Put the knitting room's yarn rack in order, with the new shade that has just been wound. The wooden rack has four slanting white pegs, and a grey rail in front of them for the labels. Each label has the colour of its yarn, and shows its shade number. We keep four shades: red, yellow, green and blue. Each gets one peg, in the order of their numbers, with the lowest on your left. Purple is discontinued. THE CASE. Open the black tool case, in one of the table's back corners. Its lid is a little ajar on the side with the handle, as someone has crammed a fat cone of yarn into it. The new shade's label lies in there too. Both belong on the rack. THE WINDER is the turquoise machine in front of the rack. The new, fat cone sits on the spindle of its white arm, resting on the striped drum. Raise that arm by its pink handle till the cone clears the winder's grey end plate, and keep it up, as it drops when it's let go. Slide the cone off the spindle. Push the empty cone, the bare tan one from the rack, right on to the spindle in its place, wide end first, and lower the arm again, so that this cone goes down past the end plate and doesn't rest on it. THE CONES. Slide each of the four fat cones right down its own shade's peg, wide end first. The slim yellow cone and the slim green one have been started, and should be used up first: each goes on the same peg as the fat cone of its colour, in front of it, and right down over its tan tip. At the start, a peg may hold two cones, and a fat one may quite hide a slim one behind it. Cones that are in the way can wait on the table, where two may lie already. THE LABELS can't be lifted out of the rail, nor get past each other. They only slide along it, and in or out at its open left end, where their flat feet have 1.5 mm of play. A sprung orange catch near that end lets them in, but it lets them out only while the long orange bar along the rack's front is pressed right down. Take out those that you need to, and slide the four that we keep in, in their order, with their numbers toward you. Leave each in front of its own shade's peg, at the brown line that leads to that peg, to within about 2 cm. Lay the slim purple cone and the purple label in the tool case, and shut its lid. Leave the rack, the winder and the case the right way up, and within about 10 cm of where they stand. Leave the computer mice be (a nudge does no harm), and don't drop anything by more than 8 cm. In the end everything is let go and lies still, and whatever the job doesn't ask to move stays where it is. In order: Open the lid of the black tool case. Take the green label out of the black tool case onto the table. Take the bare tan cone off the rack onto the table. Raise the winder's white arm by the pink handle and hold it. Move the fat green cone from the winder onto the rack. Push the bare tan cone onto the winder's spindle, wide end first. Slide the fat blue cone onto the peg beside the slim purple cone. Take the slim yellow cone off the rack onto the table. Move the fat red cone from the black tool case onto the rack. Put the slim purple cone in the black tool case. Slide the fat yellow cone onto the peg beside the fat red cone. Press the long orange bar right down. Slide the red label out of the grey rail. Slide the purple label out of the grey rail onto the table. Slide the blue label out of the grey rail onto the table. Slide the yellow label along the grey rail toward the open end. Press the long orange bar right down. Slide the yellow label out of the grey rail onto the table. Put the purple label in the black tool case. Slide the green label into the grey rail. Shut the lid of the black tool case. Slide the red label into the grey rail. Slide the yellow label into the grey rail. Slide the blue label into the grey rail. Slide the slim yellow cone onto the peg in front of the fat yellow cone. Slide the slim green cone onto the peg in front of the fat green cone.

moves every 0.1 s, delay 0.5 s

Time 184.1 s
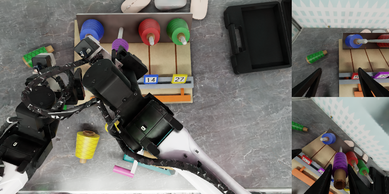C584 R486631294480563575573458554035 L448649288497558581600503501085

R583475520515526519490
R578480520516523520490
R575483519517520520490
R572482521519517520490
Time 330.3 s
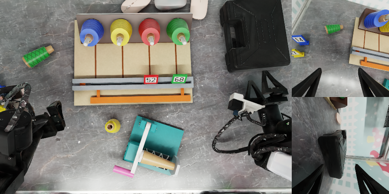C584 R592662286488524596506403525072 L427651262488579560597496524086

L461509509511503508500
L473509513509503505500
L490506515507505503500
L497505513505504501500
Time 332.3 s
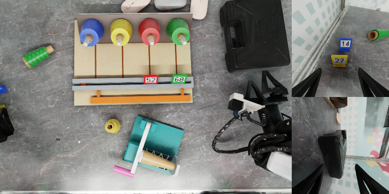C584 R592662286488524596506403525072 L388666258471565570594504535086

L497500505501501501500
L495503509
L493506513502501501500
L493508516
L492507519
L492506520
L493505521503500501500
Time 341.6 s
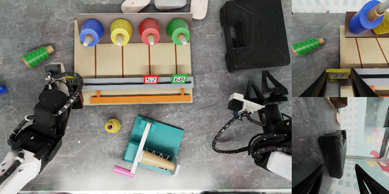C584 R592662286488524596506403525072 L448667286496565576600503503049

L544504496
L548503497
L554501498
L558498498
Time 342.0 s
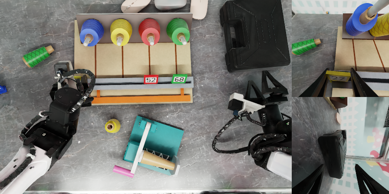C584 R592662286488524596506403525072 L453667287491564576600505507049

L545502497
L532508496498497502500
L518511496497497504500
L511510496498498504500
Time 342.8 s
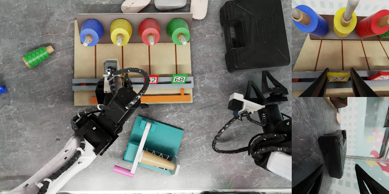C584 R592662286488524596506403525072 L486666288499564576600500502049

L497508497498499503500
L497508497498499503500
L497507498499499503500
L498504499
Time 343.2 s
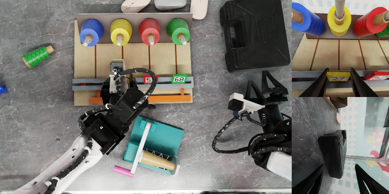C584 R592662286488524596506403525072 L488666288498565576600501502049

hold
hold
hold
hold
L501500500500500500519
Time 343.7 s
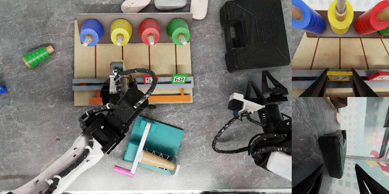C584 R592662286488524596506403525072 L487668287496566575600503503049

L501500500500500500519
L501500500500500500511
hold
hold
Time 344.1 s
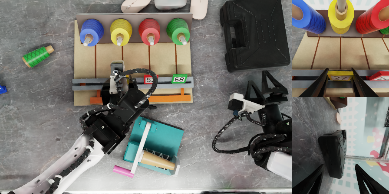C584 R592662286488524596506403525072 L487668287495566575600504503049

hold
hold
hold
L498499496
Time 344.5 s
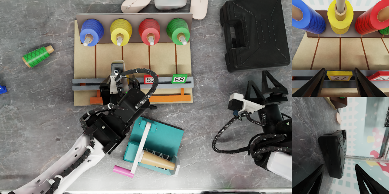C584 R592662286488524596506403525072 L487668287495566575600504503068

L497497492499499501500
L496491483
L494485476498499501500
L492476470498498500500
L488470468498497500500
L468475470497495499518
L449483472496494500518
L427491477495494501510
L417493483495494500500
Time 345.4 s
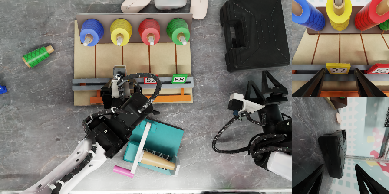C584 R592662286488524596506403525072 L488666282494567574600505503068

L414496488496495499500
L419498488497498498500
L423501490
L426501493500503498500
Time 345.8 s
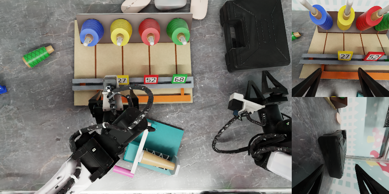C584 R592662286488524596506403525072 L477659273491569572600504508085

L428499499502504498500
L431499502504505499500
L431498506507506500500
L431498508509506501500
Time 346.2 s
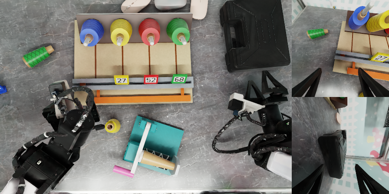C584 R592662286488524596506403525072 L447658269483571568598503520085

L433499512510504503500
L436499516511503504500
L453507520509503504500
L467511522508503504500
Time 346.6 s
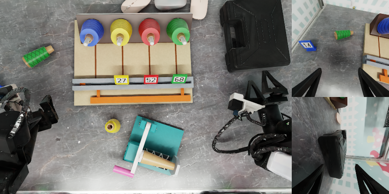C584 R592662286488524596506403525072 L417659268477571567595502530085

L486508521506505503500
L495505519505505502500
L498495514506504501500
L499489513507504501500
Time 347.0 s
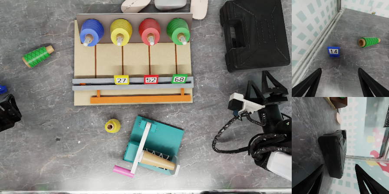C584 R592662286488524596506403525072 L391663268469569566592503539085

L499486510508504502500
L500487509507504501500
L500488508506504501500
L500490506505504501500
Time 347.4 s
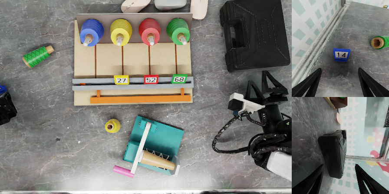C584 R592662286488524596506403525072 L388670271470570564592504538085

L500491505505503501500
L501492504504502501500
L501495503
L501497500
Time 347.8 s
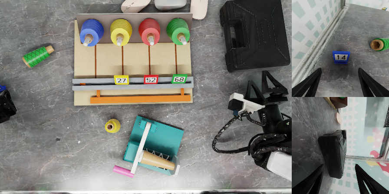C584 R592662286488524596506403525072 L388669272470569566592504538085

L501498499
hold
L500501498
L501503498
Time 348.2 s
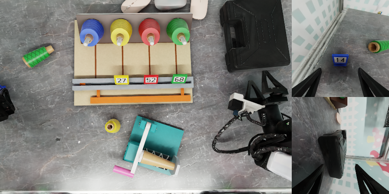C584 R592662286488524596506403525072 L388667274471566570593503535085

L501504498
L501504498
L500504498
L500503498
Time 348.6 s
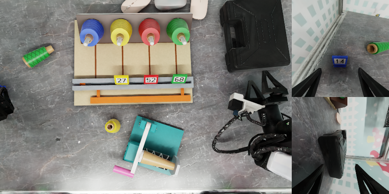C584 R592662286488524596506403525072 L388665274471565571594503535085

L500503498
L500502499
L500502499
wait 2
L499502502
L498503506501501500500
L496507512
L494511518
L493512523
L491507527504501502500
L492502525504501502500
L494499521504501501500
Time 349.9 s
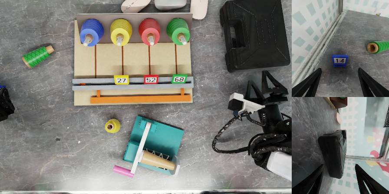C584 R592662286488524596506403525072 L388668274472566570594503535085

L496496515504501501500
L497495512503501501500
L498494510503501501500
L498494509
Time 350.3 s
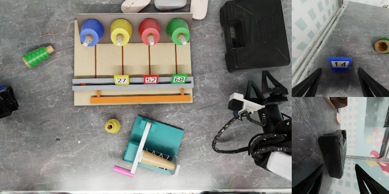C584 R592662286488524596506403525072 L386675277472568568594503535085

L498495509
L498495508
L499496507502501501460
L500497504501501500460
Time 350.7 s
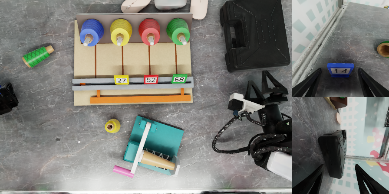C584 R592662286488524596506403525072 L385675279472567568594503535085

L500499502501501500460
L500500501500501500460
L501501500500500500460
L501501500500500500460
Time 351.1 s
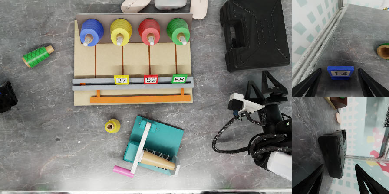C584 R592662286488524596506403525072 L385674281472566569594503535067

L500501500500500500460
L500500497498500499490
L501499495497500499490
L503490495496500499490
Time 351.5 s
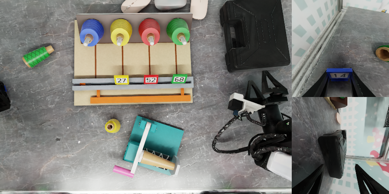C584 R592662286488524596506403525072 L385674282472565570594503534043

L503482494496500498490
L504471495498501499490
L504463497
L520470499501505500490
